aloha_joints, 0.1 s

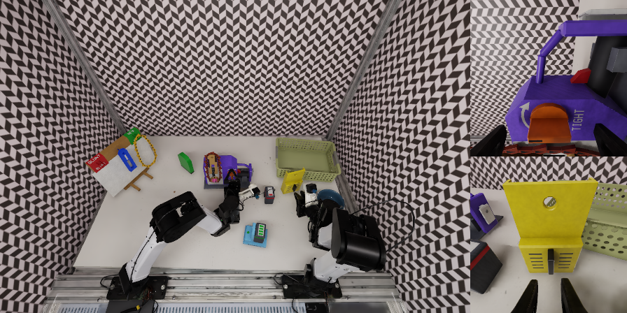R joints -17 89 8 60 -30 -10, 330 -315 72, 91 25 -33, 26 -96 -1, 25. L joints -55 132 61 73 -57 92, 399 -26 105, 100 2 1, 1 1 -100, 86. Camera -111 -40 878, 63 0 -78, -1 -100 0
[-0.966, 2.310, 1.060, 1.282, -0.990, 1.607, 0.91, -0.290, 1.559, 0.148, 1.051, -0.531, -0.179, 0.27]

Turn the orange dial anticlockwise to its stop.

[-0.965, 2.312, 1.063, 1.285, -0.988, 1.606, 0.88, -0.290, 1.559, 0.148, 1.051, -0.531, -0.179, 0.28]
